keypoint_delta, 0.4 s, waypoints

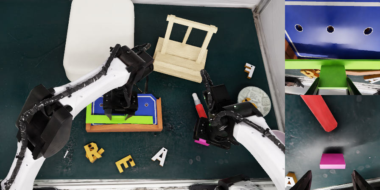R 262 799 187, 0 100 0, 96 1 -29, 67. L -24 782 250, -8 95 -29, 99 10 3, 43. Camera 860, 6 92 38, 100 -7 0

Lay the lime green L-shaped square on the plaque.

R500500500496500502504500498 L511504496460498505546507508
